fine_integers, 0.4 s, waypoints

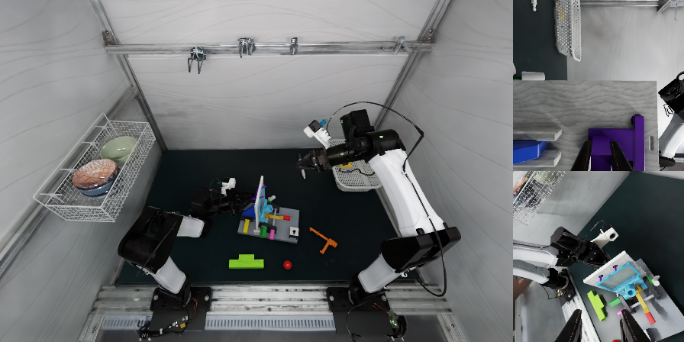R 306 -98 372, 14 85 -51, 68 -46 -57, 31. L 304 64 189, 31 -95 0, 0 0 100, 17. Camera -134 37 862, 65 1 -76, 0 -100 -1
30643,-9753,37172,-20445,-7216,-5975,3064,30415,6402,18881,15529,2409,2463,1720

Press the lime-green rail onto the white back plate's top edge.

30610,-9738,37203,-20453,-7174,-5998,3108,30415,6402,18881,15660,2342,2451,3236
